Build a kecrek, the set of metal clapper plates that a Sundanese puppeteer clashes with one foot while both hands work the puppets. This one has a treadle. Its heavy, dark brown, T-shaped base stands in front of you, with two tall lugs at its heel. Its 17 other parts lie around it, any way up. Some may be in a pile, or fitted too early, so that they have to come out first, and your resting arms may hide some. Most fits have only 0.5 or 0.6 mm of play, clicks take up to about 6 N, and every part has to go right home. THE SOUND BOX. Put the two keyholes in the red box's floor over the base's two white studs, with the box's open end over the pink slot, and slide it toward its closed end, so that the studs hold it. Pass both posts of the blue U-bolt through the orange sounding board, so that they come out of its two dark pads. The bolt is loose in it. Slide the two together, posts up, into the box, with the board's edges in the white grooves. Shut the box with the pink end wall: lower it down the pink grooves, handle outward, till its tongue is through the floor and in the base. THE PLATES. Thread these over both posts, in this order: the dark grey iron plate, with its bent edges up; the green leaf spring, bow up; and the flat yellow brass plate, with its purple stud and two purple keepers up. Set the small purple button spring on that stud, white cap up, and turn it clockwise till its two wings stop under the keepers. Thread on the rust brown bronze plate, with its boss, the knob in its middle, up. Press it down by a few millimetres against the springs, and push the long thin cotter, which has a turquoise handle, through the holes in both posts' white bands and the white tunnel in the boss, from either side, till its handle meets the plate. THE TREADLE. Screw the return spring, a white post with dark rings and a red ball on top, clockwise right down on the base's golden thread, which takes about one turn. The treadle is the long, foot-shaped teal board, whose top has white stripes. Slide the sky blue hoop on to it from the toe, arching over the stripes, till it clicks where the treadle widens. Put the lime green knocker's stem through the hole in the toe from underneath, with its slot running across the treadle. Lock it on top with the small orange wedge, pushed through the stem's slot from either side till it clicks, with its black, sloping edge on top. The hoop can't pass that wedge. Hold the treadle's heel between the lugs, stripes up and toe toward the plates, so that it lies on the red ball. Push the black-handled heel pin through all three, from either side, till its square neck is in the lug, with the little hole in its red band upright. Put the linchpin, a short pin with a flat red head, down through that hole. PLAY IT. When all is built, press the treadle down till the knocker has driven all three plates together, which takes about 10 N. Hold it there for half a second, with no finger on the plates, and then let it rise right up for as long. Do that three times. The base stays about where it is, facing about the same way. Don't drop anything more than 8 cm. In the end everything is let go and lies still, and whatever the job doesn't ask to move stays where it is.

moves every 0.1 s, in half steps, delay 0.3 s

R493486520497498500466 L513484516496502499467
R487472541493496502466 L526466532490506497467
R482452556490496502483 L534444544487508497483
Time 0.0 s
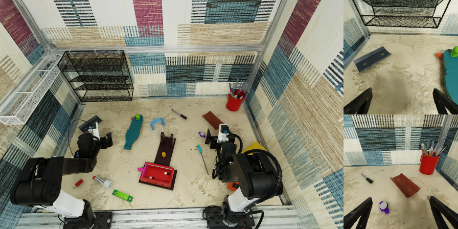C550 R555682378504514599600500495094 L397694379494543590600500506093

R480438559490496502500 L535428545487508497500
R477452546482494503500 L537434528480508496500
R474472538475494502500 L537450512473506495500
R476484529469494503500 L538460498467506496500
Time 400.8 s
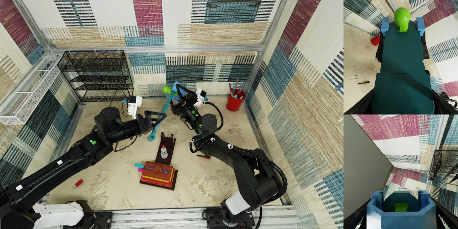C550 R496613380440454566470589534085 L487623350588510546530413461078

R488500498503492500490 L493492512504494498490
R488500495503492500490 L494492510504494498490
R490500494503492500490 L495492509
R491500492502494501490 L496494507
R491500492 L496494507
R492500491 L496494507
R493502489 L499494504
R495502491 L500494503
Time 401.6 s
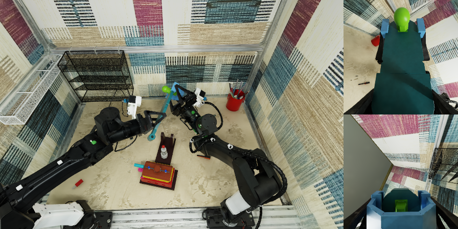C550 R495613380439454565470589534085 L487623350588510547530413461078

R496502489 L500494503
R496500489 L500494503
R495500488 L502494501
R495502488 L502494501
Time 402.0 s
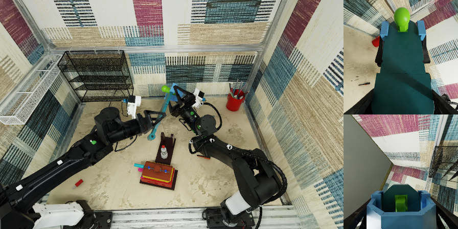C550 R494614379438454564469589534085 L487623351587510548531413462078

R494502485 L500494503
R494502485 L500494503
R494502485 L500494503
R495502488 L499496502
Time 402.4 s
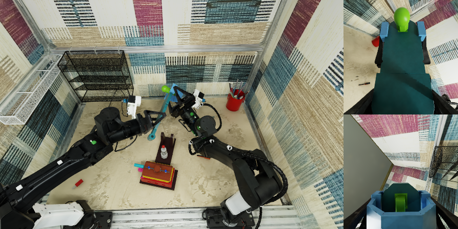C550 R494614378439454565468589533085 L487623351588510547531413462078

R495504488 L499496502
R495504491
R493504489
R493504489
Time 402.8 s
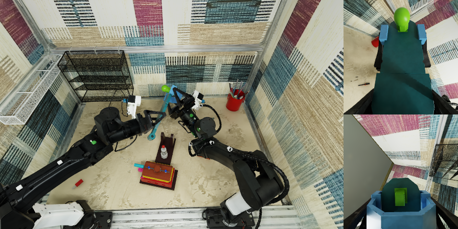C550 R493614376439454564468589533085 L487623351588510547530413461078

R493504489
R494506492
R492504491
R492504491
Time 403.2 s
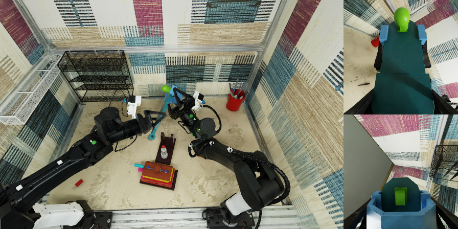C550 R493614376440454565468589534085 L487623351588509547530413461078

R492504494
R494504495 L500496503
R494502495 L500498503
R495502496
R494502498
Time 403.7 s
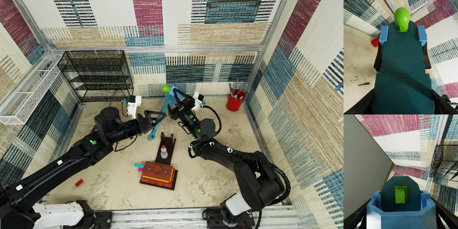C550 R493614375439453564468588534085 L487623351588510547530413461078

R494502498
R496502499
hold
R500504503
R500504503
R500504503
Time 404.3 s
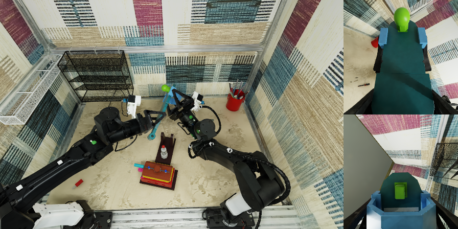C550 R492614374438453563468588535085 L487623351588509548530413460078

R502504504
R502504504
R500504503
R496500502501500498490 L497498503
R492496504503498497490 L496494507501496498490
R492498501 L498494506
R491498498 L498494506
R491498495 L498494506
R490500494 L498496506
R489500491 L496496505
R491500489 L497496503
R494502492
R496502492
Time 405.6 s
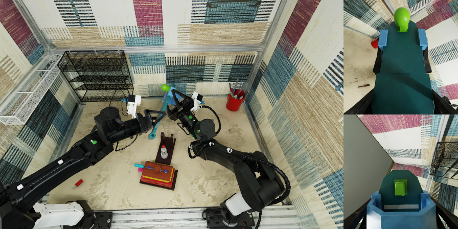C550 R492614374437453562468588535085 L487622352587508548530413460078

R498502493
R501502493
R502502494 L501498496
R502502494 L502498494
